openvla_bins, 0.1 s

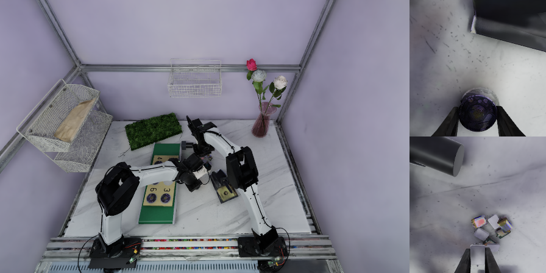R -10 99 998, -5 51 86, 94 -27 22, 15. L -48 240 932, 25 47 85, 55 65 -52, 43. Camera 897, 0 -63 -77

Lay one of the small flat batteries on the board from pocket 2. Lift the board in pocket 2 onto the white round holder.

128 128 128 128 128 128 28 128 128 128 128 128 128 100
